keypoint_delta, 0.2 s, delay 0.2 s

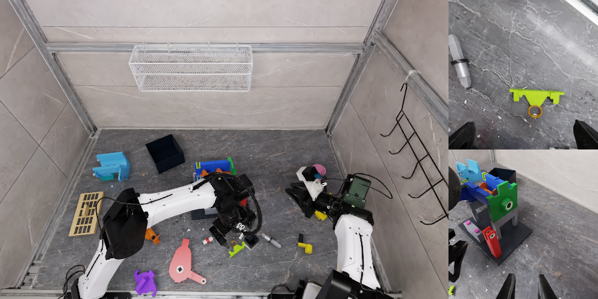R 211 670 405, -66 37 65, 69 -2 72, 22. L 44 799 308, 29 92 -25, -79 8 -61, 94. Camera 873, 0 76 65, 100 0 0

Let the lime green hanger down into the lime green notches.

R508501495491472504483474499 L502511493480494497486510490
